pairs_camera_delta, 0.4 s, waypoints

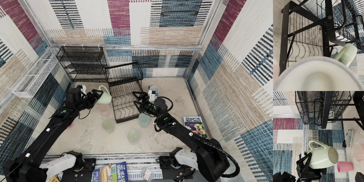R -9 45 745, -77 -45 45, 6 65 76, 93. L -246 34 769, 41 -30 86, 61 -61 -51, 82. Camera 882, -1 -63 -78

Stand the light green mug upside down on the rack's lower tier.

R: position x=-4 y=-12 z=-17 rotation rx=+2.0 ry=-2.8 rz=+1.1 | L: position x=+107 y=-21 z=-22 rotation rx=+7.8 ry=+20.9 rz=-22.1 grip=-41
